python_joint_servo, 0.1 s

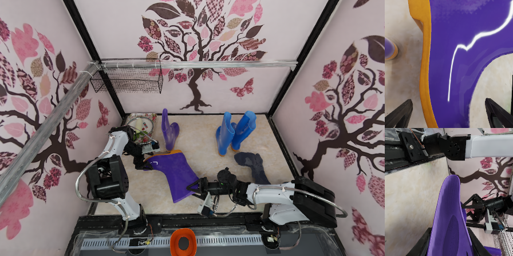R joints 61 79 25 36 -25 -89, 116 61 145, 4 96 -28, 16 27 95, 41. L joints 10 100 77 -79 31 93, 280 273 128, -6 -54 -84, -98 -15 16, 95. Camera -123 60 882, 64 -1 -77, -2 -100 0
right.servo_j([1.073, 1.372, 0.438, 0.629, -0.433, -1.550])
right.gripper.move(0.041)
left.servo_j([0.179, 1.739, 1.348, -1.384, 0.536, 1.624])
left.gripper.move(0.095)

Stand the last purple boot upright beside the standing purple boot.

right.servo_j([1.073, 1.372, 0.438, 0.629, -0.433, -1.551])
right.gripper.move(0.000)
left.servo_j([0.231, 1.759, 1.445, -1.537, 0.519, 1.694])
